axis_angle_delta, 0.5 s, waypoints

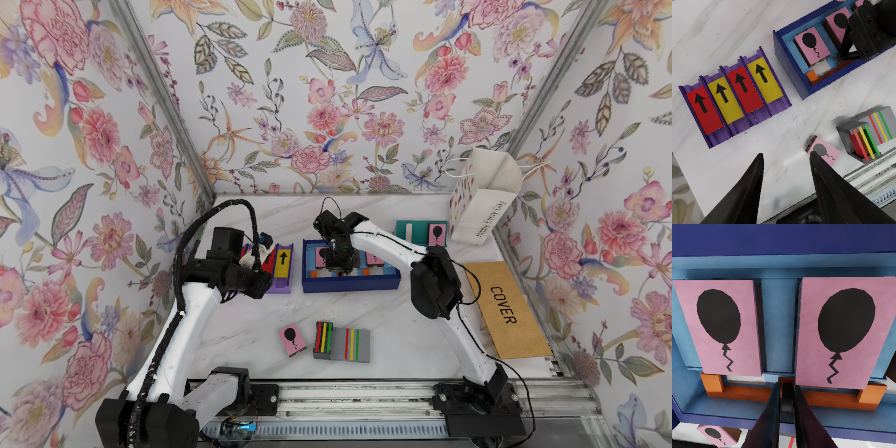R 350 43 69, 9 8 -99, 6 -100 -8, 13. L 249 253 190, 43 -22 -88, -45 -89 0, 49. Camera -135 57 881, 64 0 -77, -1 -100 0

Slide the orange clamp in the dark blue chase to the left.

right position: 0.1 1.3 0.5; rotation: 0.55 -0.65 -0.53 1.7; gripper: 1.3
left position: 0.0 0.0 0.0; gripper: 5.0
